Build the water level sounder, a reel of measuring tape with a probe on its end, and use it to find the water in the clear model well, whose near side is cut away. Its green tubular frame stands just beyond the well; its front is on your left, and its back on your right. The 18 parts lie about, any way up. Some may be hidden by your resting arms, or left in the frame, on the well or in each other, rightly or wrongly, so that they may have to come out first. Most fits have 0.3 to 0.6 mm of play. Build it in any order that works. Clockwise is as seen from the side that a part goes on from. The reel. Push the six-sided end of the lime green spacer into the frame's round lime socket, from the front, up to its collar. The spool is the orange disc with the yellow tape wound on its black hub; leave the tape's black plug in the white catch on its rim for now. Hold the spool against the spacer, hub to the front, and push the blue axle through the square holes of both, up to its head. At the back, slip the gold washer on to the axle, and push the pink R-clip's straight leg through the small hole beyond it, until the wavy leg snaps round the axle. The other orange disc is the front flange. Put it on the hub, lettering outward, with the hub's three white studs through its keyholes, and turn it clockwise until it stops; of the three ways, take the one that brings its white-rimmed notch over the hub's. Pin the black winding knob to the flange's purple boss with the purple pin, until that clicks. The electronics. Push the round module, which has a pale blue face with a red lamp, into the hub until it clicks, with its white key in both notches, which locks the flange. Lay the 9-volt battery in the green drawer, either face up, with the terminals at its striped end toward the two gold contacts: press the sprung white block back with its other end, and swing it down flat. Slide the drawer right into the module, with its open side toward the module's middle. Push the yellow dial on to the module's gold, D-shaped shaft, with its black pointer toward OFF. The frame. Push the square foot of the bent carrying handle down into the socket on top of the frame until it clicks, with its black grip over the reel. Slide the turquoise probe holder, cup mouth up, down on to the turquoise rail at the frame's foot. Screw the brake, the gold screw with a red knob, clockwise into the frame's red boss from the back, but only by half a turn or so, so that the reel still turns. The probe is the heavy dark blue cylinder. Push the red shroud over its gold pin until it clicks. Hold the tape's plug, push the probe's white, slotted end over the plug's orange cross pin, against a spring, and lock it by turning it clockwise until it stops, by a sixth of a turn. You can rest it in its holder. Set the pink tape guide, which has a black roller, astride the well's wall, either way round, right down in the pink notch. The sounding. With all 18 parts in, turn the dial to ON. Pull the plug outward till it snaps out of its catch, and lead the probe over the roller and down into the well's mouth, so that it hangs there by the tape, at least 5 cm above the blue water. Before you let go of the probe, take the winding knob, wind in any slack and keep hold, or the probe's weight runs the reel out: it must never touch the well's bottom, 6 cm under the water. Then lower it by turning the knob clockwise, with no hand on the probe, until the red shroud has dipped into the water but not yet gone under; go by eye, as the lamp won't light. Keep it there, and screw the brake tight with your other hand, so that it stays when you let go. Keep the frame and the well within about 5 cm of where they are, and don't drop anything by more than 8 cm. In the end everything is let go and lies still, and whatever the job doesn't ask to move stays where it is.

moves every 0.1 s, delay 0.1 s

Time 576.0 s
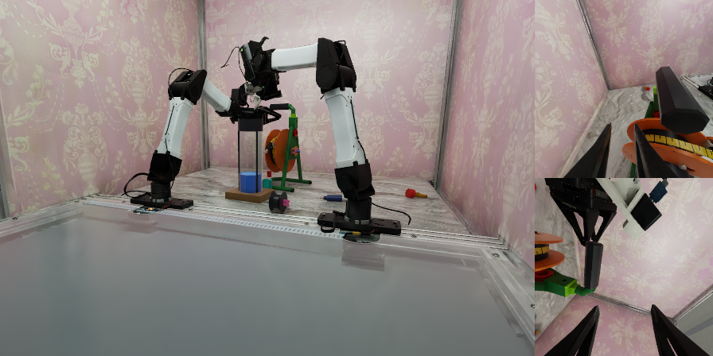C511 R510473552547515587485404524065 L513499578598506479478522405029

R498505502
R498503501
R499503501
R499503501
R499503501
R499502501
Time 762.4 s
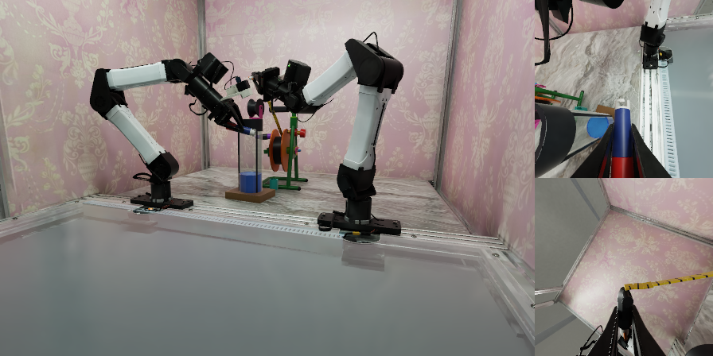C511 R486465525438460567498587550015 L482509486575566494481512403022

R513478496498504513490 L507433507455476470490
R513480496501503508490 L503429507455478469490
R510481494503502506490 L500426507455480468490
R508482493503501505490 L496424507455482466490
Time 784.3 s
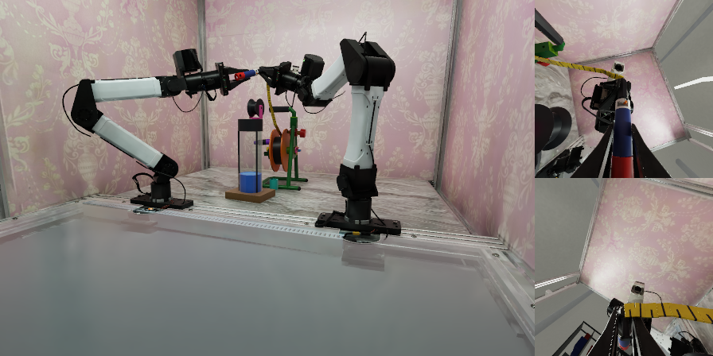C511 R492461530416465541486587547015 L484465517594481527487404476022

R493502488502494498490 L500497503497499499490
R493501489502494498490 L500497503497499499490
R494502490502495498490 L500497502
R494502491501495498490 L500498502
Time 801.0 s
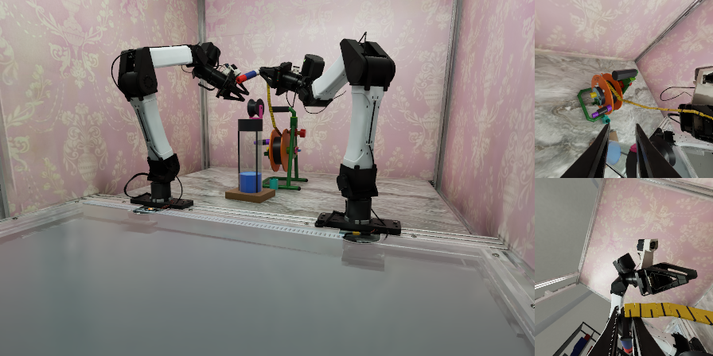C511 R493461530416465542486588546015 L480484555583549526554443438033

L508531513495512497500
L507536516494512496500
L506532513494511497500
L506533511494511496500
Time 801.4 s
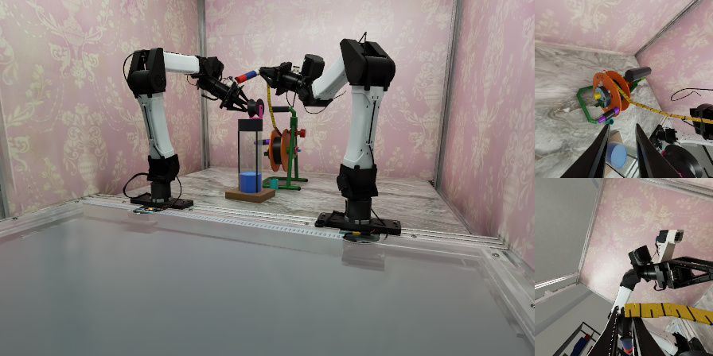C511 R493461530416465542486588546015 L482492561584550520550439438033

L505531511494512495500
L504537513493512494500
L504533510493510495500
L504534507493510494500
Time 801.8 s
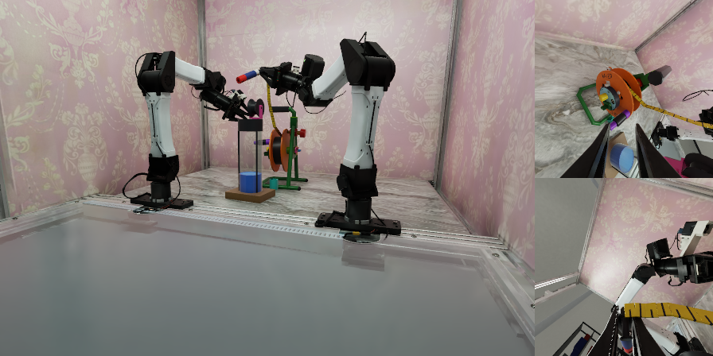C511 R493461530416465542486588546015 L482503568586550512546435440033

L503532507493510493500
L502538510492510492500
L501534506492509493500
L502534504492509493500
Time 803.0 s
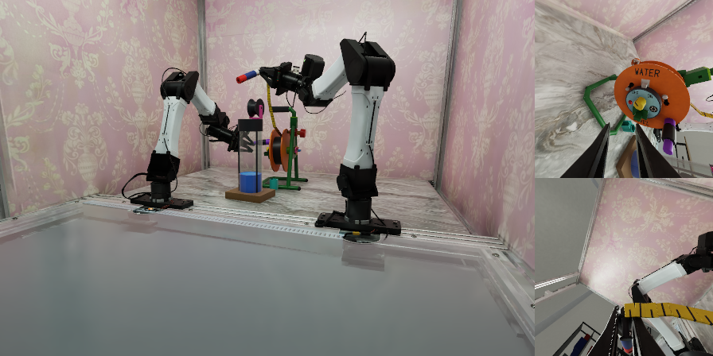C511 R493461530416465542486588546015 L485532582592539493529421446033

L509506487493507490500
L510503485493507490500
L511502483492507491500
L511502482492507491500
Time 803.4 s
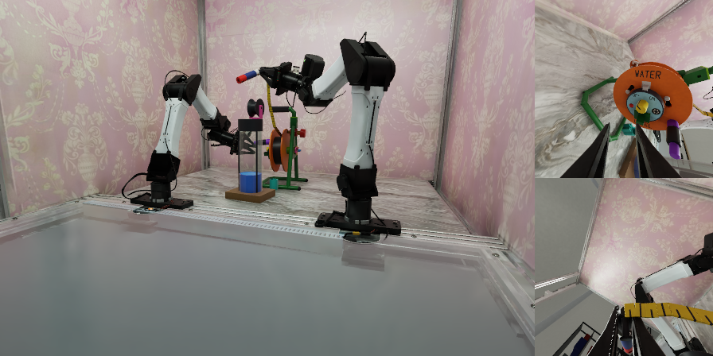C511 R493461530416465542486588546015 L487533583594534491523420444033

L511502482492506491500
L510503483491506492500
L507504484492505494500
L504502486493505495500
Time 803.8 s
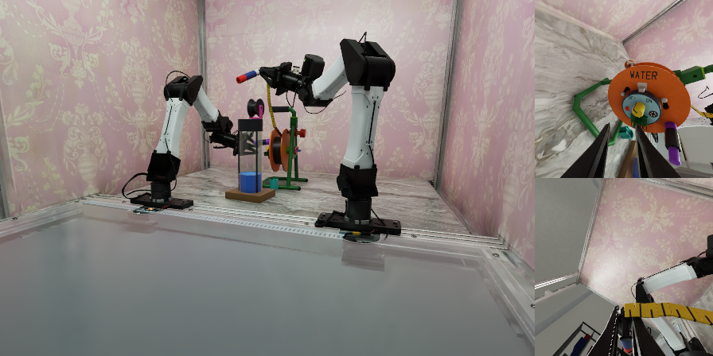C511 R493461530416465542486588546015 L490533581595529489518419444033

L501504486492505496500
L501504485492505496500
L500505485492505497500
L500505485492504497500
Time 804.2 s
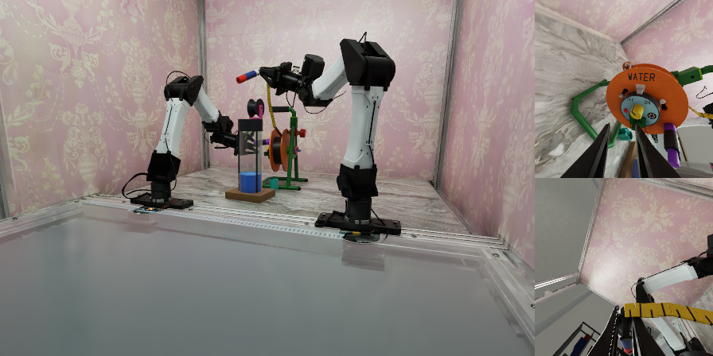C511 R493461530416465542486588546015 L491533581595527488516419444033

L500505487493504498500
L500504489494503499500
L501501494497502499500
L500499497
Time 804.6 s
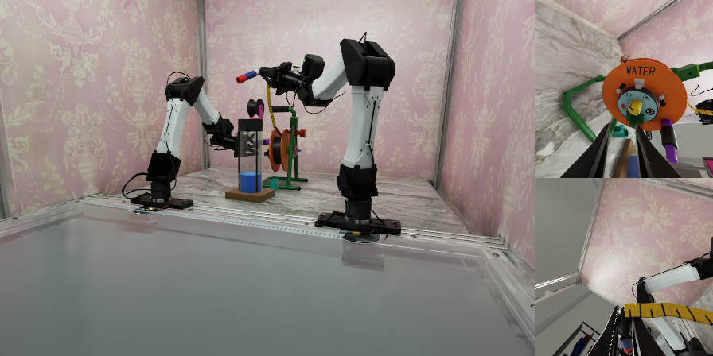C511 R493461530416465542486588546015 L491534578596524483513415449033

hold
hold
hold
hold
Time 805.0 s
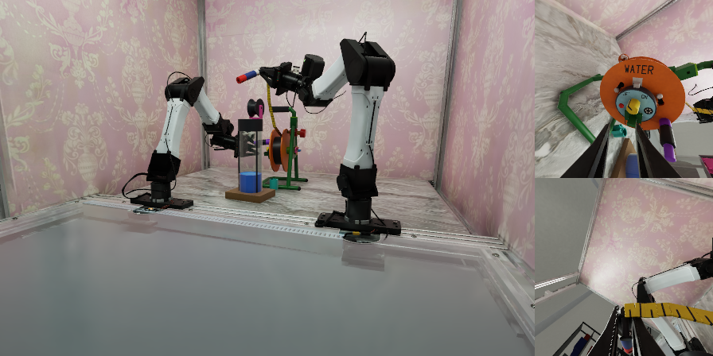C511 R493461530416465542486588546015 L491534578596524482512415449033

L502505495500500499500
L504509490499500497500
L507511485499500495500
L509504488501499493500
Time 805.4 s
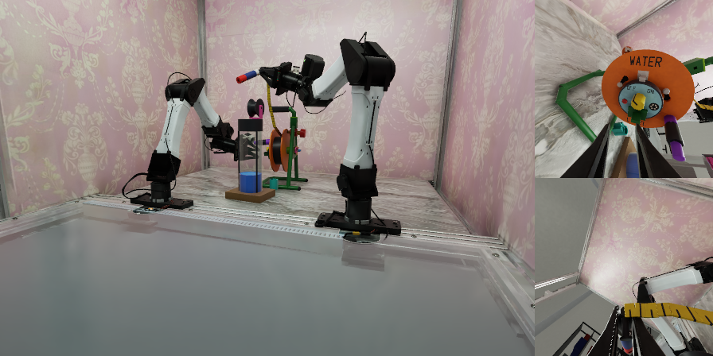C511 R493461530416465542486588546015 L491539574595523481512413453033

L509494494504499493500
L509487499506499492500
L508484502507499493500
L506485501506499494500
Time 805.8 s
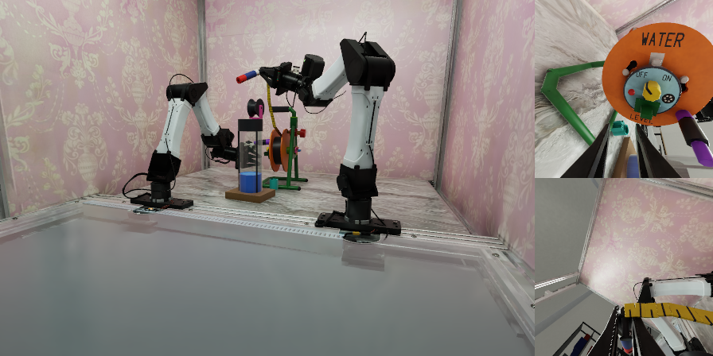C511 R493461530416465542486588546015 L493544569596519481509411456033

L507485502506499495500
L507485503505499496500
L508485503505499497500
L508487503504499498500
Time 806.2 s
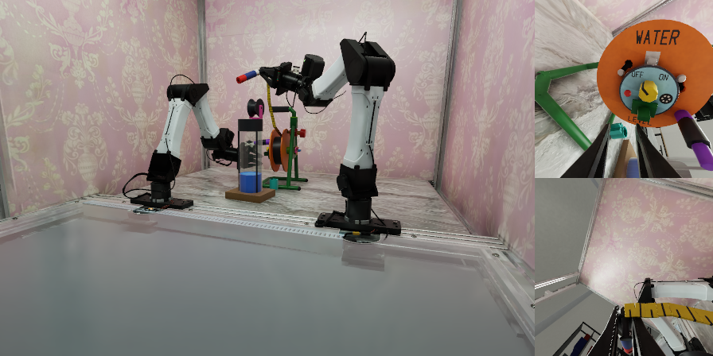C511 R493461530416465542486588546015 L495543568597516480505411455033

L508488503504499498500
L508489503504499499500
L506490504504498499500
L504491504504498499500
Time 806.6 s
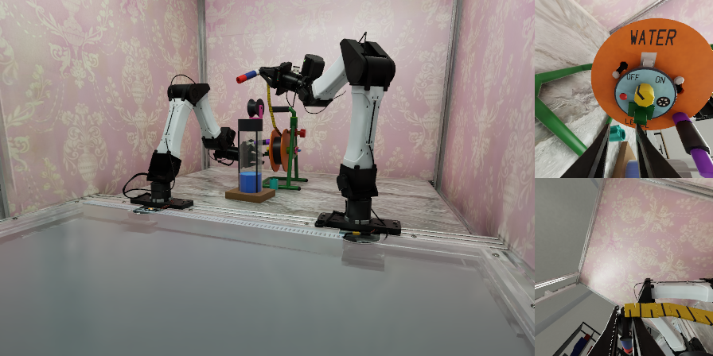C511 R493461530416465542486588546015 L496542568597515480504411454033

L504491504504498499500
L504492504504498499500
L504491504504498499500
L504491504504498499500
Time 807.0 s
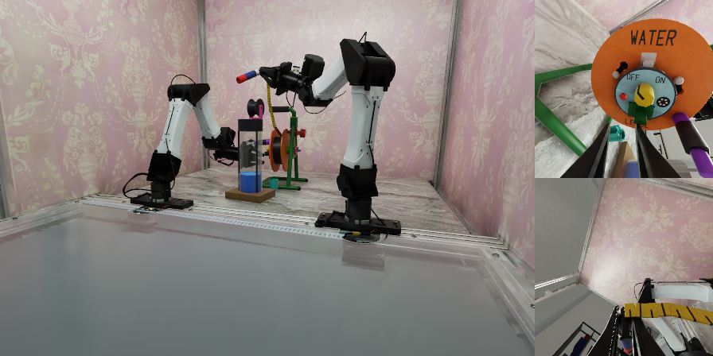C511 R493461530416465542486587546015 L496542568597515480504411455033

L504492504504498499500
L504492504504498499500
L504493503504499499500
L503494501503500500500
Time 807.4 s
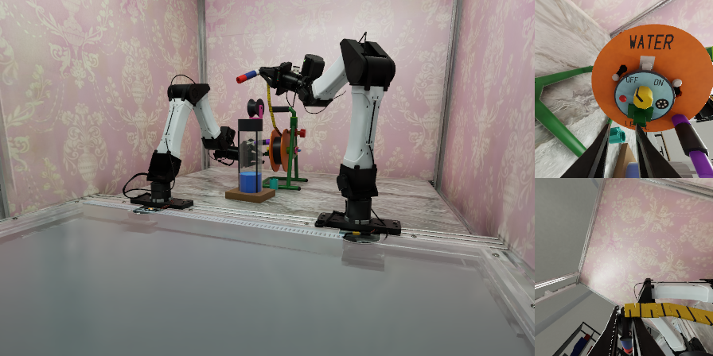C511 R493461530416465542486587546015 L496541569597515481505411454033

L502495500
L502495500
L502496500
L502497500
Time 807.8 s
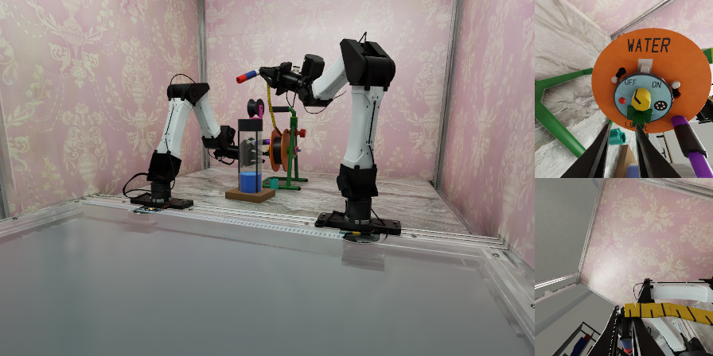C511 R493461530416465542486587546015 L497540569597515483505412453033

L502497500
L501497500
L501497500
L501497500
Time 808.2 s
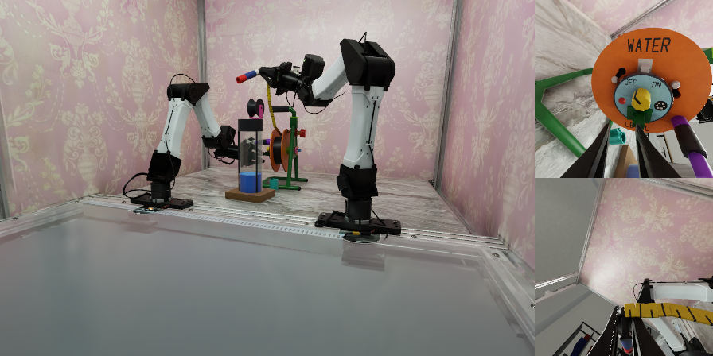C511 R493461530416465542486587546015 L497540569597516482506412452033

L501497499
L501498499
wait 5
L495497504
L490495510500500499500
L491496510
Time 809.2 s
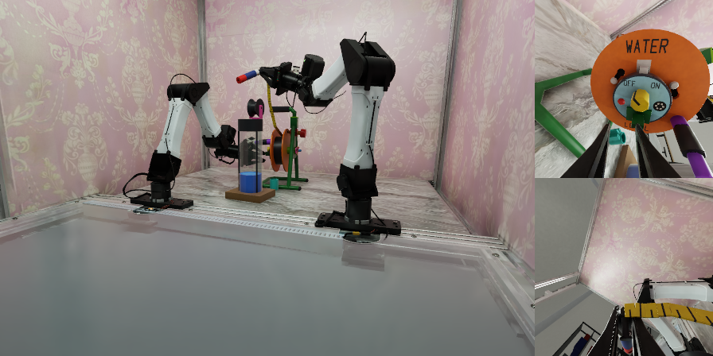C511 R493461530416465542486587546015 L497540569597516482505413451033

L493492512498499499500
L494491514496499499500
L494492515494498500500
L494493515494498500500
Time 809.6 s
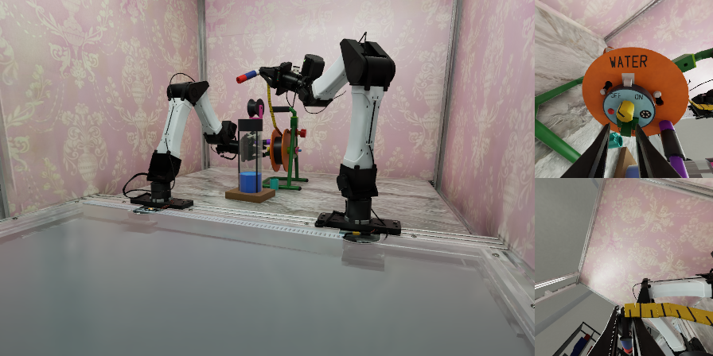C511 R493461530416465542486587546015 L499533572597512479500415447033

L492502512493497501500
L491508509492497502500
L490512508493496503500
L490513509493496503500
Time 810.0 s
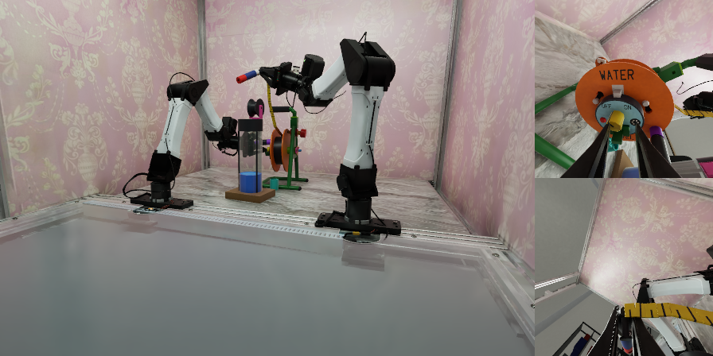C511 R493461530416465542486587546015 L499529573597510478497415447033

L490514509493496503500
L490514509494496503500
L491514508494496503500
L492513507494497503500
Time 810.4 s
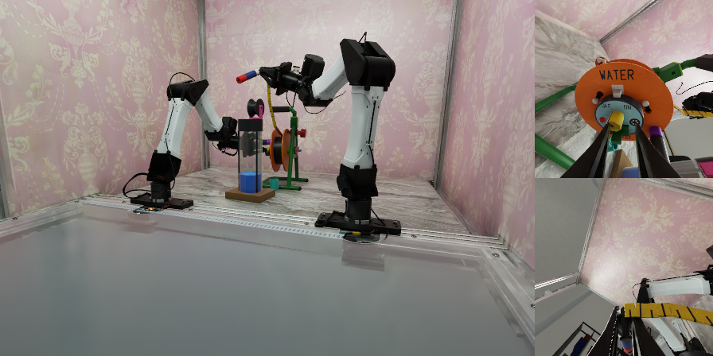C511 R493461530416465542486587546015 L499529573597510478497414448033

L494512505495497503500
L497511503496498502500
L500509501
L500506501
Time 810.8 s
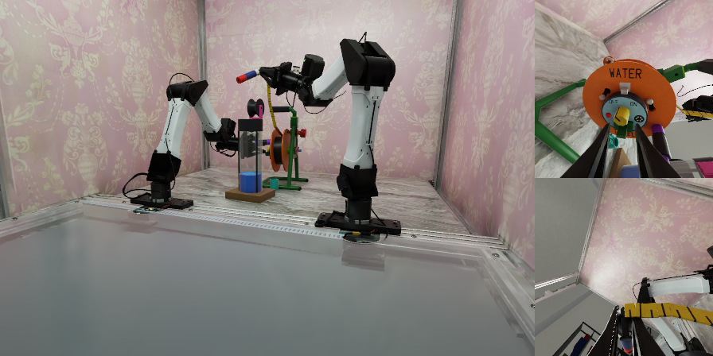C511 R493461530416465542486587546015 L497532575597511479500412452033

L500503500
hold
hold
hold
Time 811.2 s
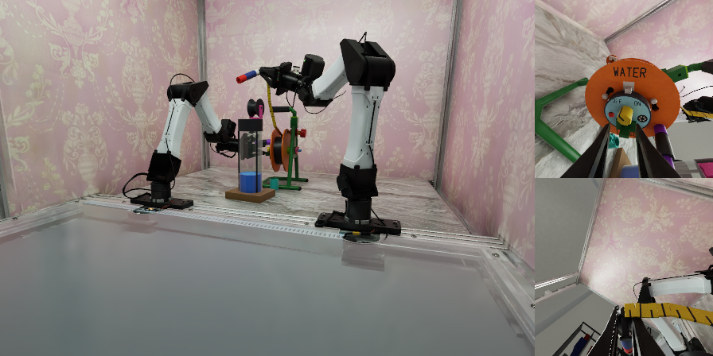C511 R493461530416465542486587546015 L497533575597511480501412453033

hold
hold
hold
hold
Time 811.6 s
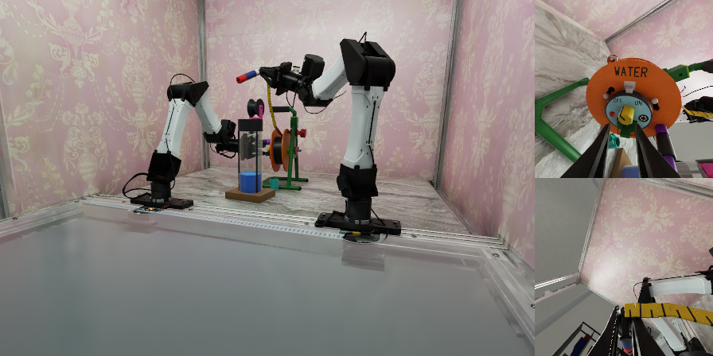C511 R493461530416465542486587546015 L497533575597512480501412453033

L504499499500501498500
L508499498499501497500
L510500498499501496500
L511501498499501495500
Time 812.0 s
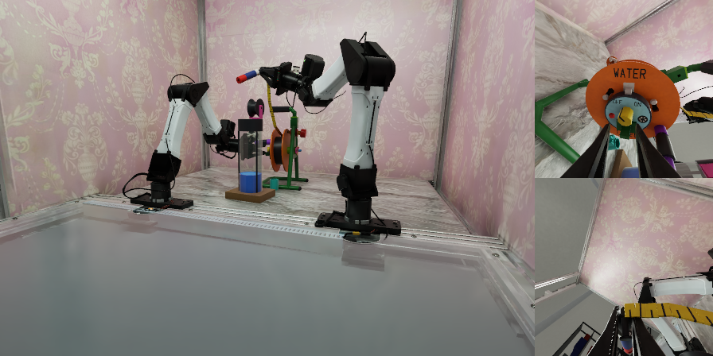C511 R493461530416465542486587546015 L498533575598510481500412453033

L511499497499502495500
L512497497500502495500
L511495497500502495500
L511496496500502495500
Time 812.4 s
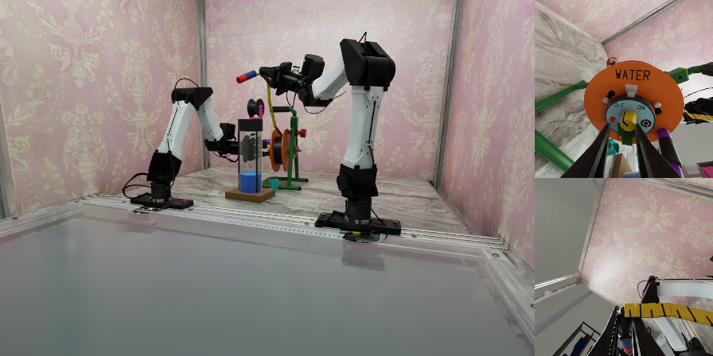C511 R493461530416465542486587546015 L500533575598505480496411455033

L509498496500502497500
L505498497
L504497498
L503499498
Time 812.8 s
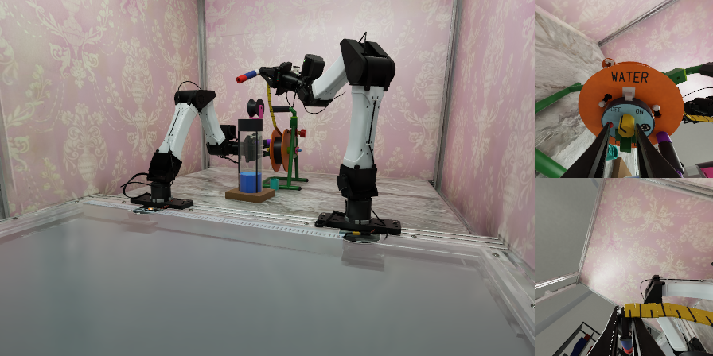C511 R493461530416465542486587546015 L502533574598503479493411455033

L503500498
L503500498
L503500498
L502501499
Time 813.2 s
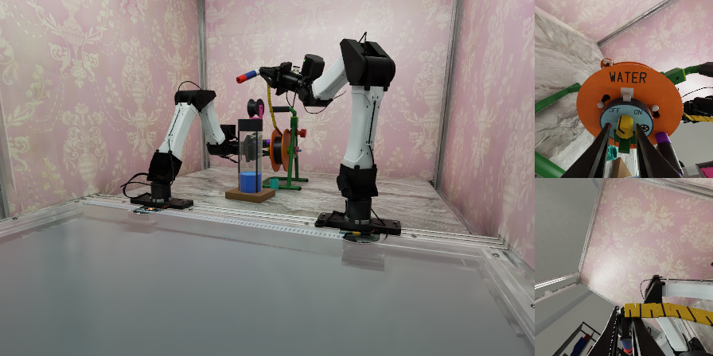C511 R493461530416465542486587546015 L502533574598502479492411455033

hold
hold
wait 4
L500499501500499500495
L500499501500500500495
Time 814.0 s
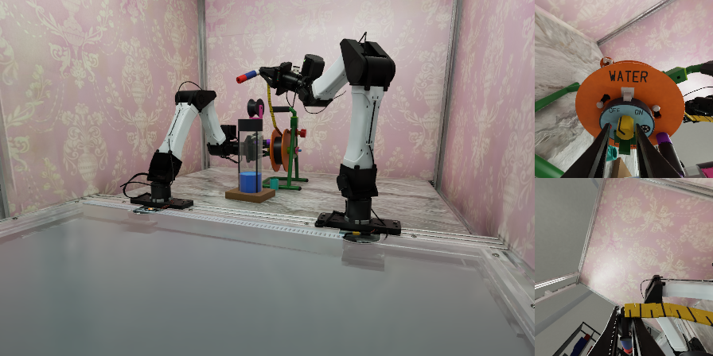C511 R493461530416465542486587546015 L502533574598502478492411455032

L500499500500500500494
L500499500500500500494
L500500501500500500494
L500501500499500500494
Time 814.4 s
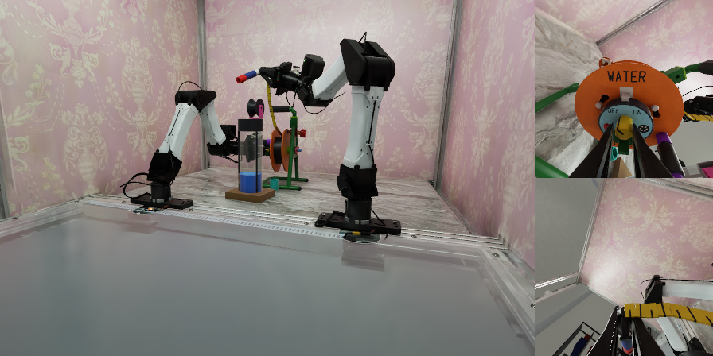C511 R493461530416465542486587546015 L502532574597502478491412454023

L500501501498500501494
L500502501498499501494
L500502501499499501495
L500502501499499501495
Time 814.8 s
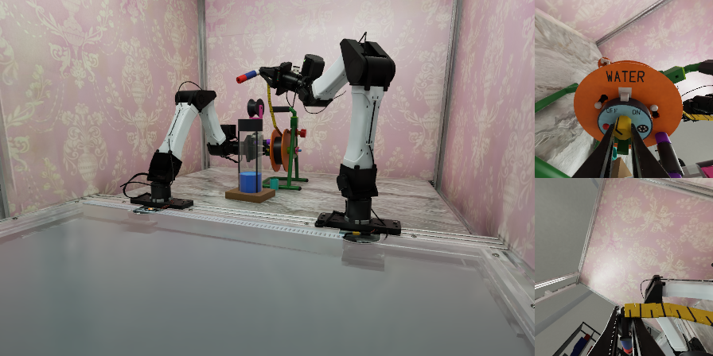C511 R493461530416465542486587546015 L502532574597502478491412454020

L500502501499499501507
hold
hold
hold
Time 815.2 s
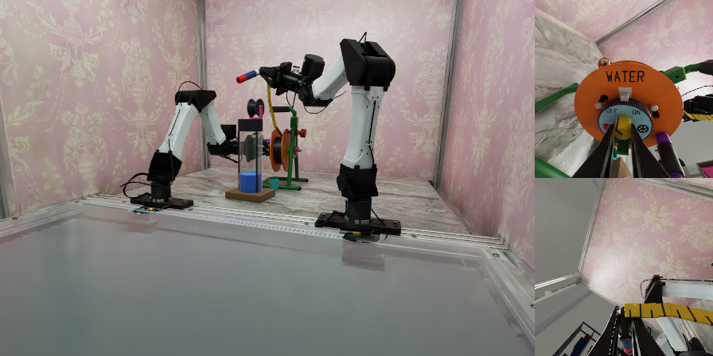C511 R493461530416465542486587546015 L502532574597502478491412454020

hold
L501501500511500497500
L501501499522501494500
L502500499532501492500
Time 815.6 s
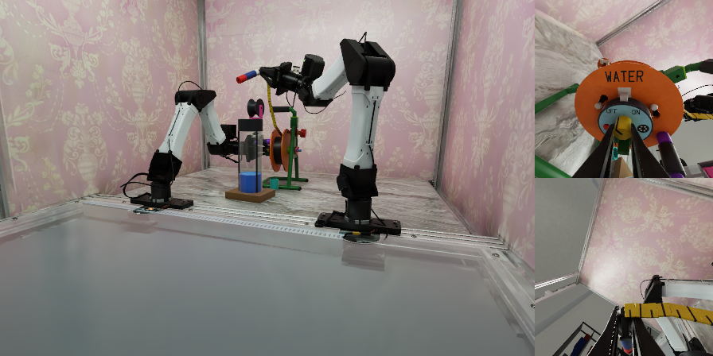C511 R493461530416465542486587546015 L502532574597502478491413451020

L503500498539501491500
L503500498542501490500
L502500498543501490500
L502500498543502490500
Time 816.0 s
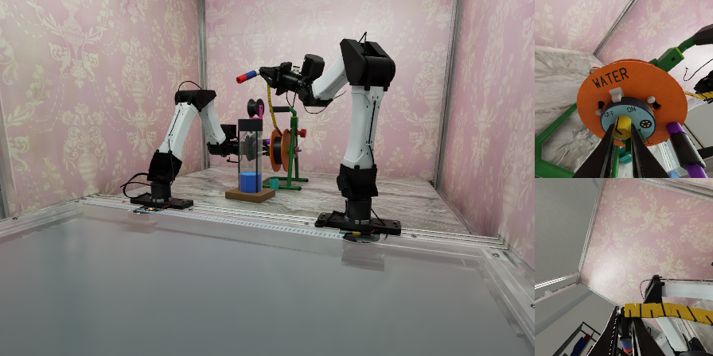C511 R493461530416465542486587546015 L502532574598502478484436425020

L502500498543502490500
L502500498543502490500
L502500498543502490500
L502500498543502490500
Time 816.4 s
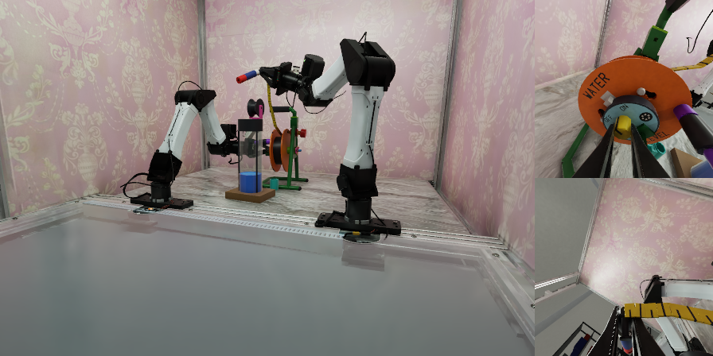C511 R493461530416465542486587546015 L502532574598502478479473406020

L502500498542502490500
L502500499542501490500
L502500499542501490500
L501500500542501490500
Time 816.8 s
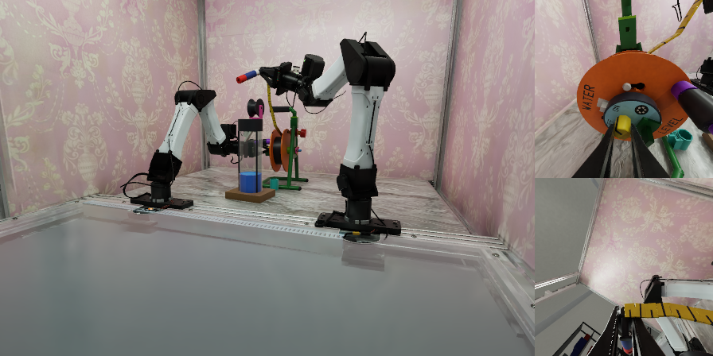C511 R493461530416465542486587546015 L502532573597502478478514404020

L500499500543501490500
L500499500531500492500
L500499501519500495500
L500499501510500497500
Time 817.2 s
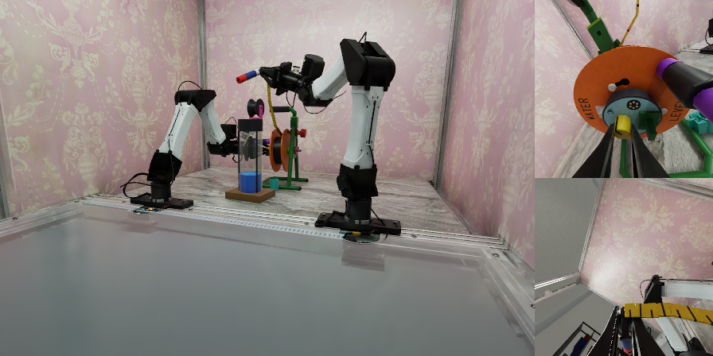C511 R493461530416465542486587546015 L502532573597502477479548415020

L500499501506500498500
L500499501504500499500
hold
hold
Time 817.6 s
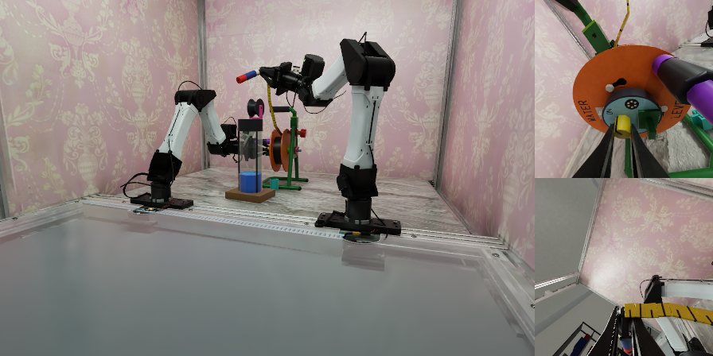C511 R493461530416465542486587546015 L502532573597502477480553418020

hold
hold
L500499501500500500514
L500499501500500500509
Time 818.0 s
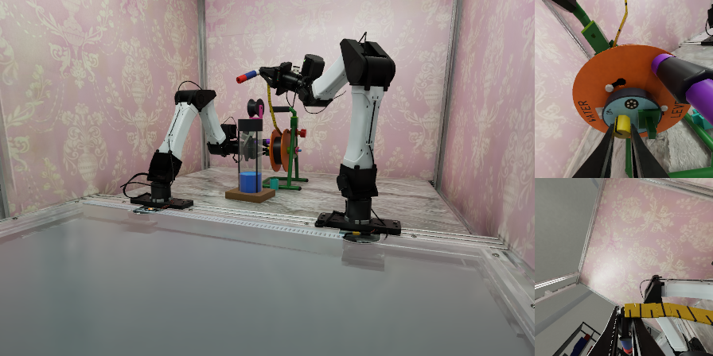C511 R493461530416465542486587546015 L502532573597502478480554418022

hold
L500498499
L500498499
L500497499
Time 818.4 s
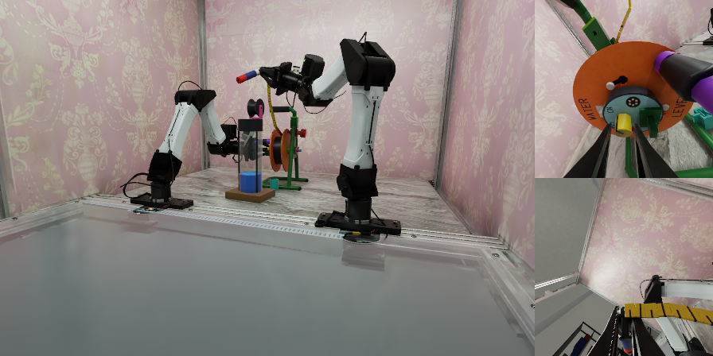C511 R493461530416465542486587546015 L503533574598502478481553418029

L500497499
L500498499
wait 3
L492499502502498502500
L485500504502496504500
L480495505502495507500
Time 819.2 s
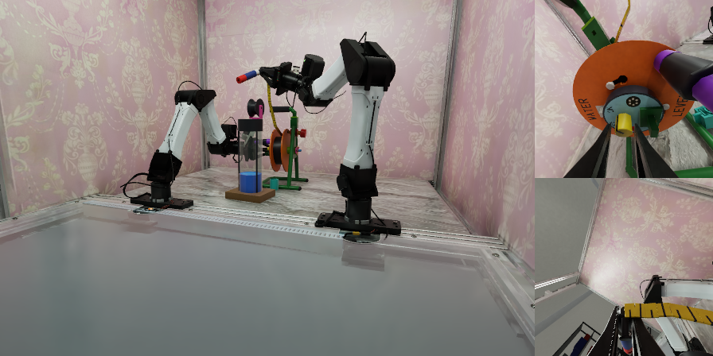C511 R493461530416465542486587546015 L502533574598503479480554418029

L475486505503494507500
L474477504505494508500
L475472503506494508500
L480459499507495507500
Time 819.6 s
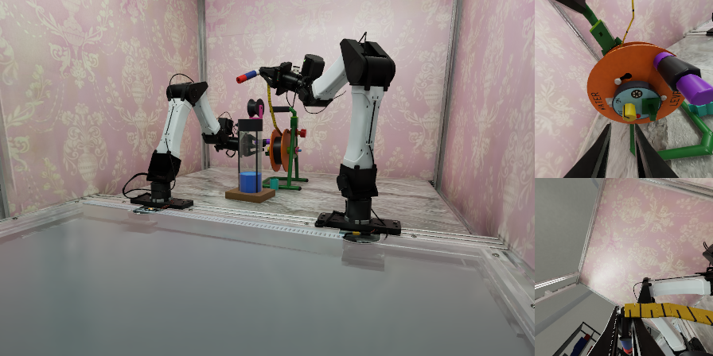C511 R493461530416465542486587546015 L496529577598509484482557420029

L484449494508496505500
L494442489508498504513
L502439486508498503513
L508441485507498503507
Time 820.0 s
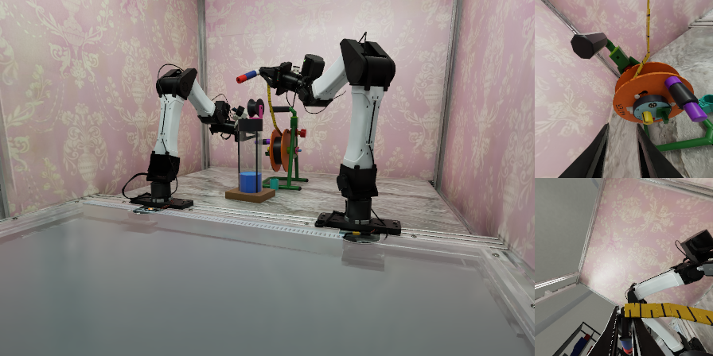C511 R493461530416465542486587546015 L492512577598514490483567427038

L511444483506497503500
L514457483504498503500
L513469485502498502500
L508484490
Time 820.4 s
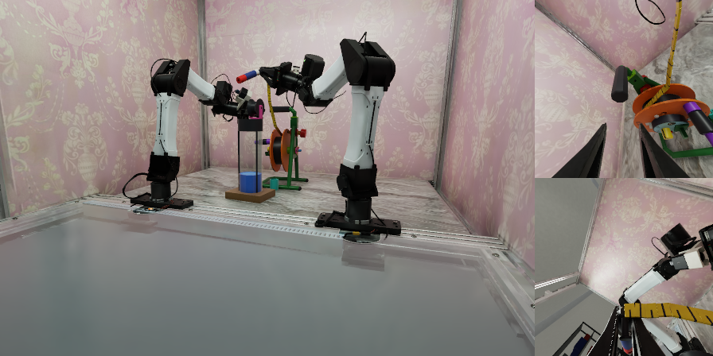C511 R493461530416465542486587546015 L496495574598516493483573434042

L503493493498498502500
L500493495
L499492494
L499491494
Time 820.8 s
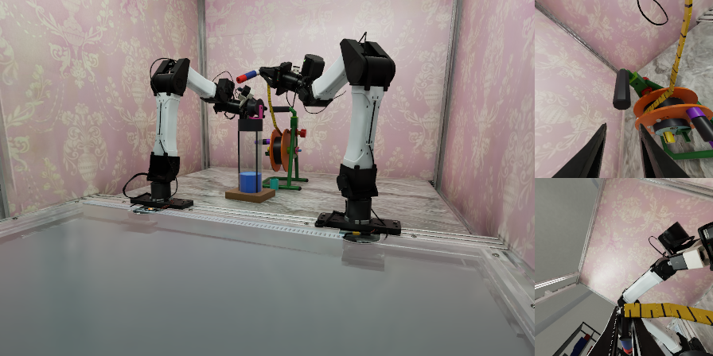C511 R493461530416465542486587546015 L498495574598518494483573434042

L499490494
L499490494
L500491495
L500495497
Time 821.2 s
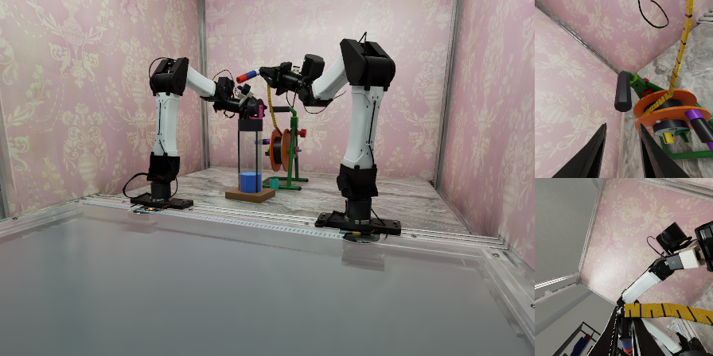C511 R493461530416465542486587546015 L498493573598518494483572433042

hold
L500503500
L500503501
L500502501
L500502501
L500502501
L500502501
L500502501
L500502501
L500502501
L507502498
L515501495
L522500492
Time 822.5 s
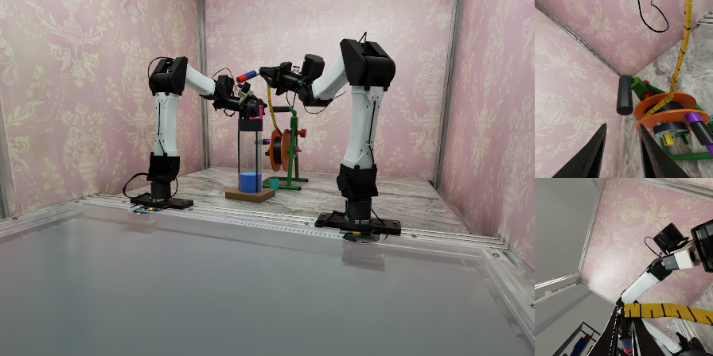C511 R493461530416465542486587546015 L498492572598518494483572433042

L524499493
L518500497
L515500500
L513501501
